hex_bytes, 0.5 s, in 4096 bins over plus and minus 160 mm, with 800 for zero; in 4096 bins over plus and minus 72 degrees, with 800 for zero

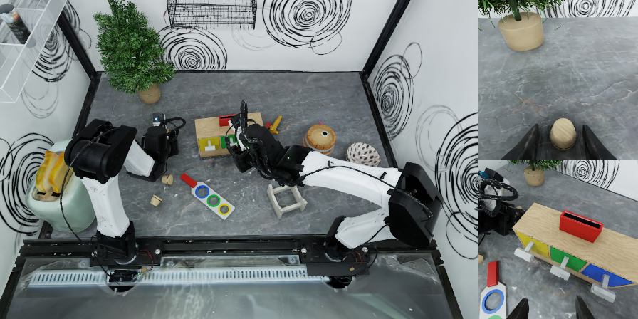R 6 708 465, -44 61 66, 83 -1 56, 46. L -254 857 615, -6 50 86, 100 -1 8, 43. Camera 881, 1 86 51, 100 -1 0

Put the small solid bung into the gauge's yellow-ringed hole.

6EA35E3D08AD882C088127FC7FA8078008008008DC
